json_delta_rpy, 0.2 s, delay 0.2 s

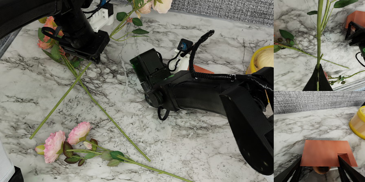R 450 15 37, 82 -22 -54, -25 -97 2, 78. L 371 230 131, 20 -16 -97, -23 -97 12, 2. Camera -116 -6 711, 58 15 -80, 26 -97 0

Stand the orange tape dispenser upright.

{"right": {"position": {"x": 0.8, "y": 0.3, "z": 13.2}, "rotation": {"roll": 1.1, "pitch": 4.0, "yaw": 0.0}, "grip": 0.39}, "left": {"grip": 0.00}}
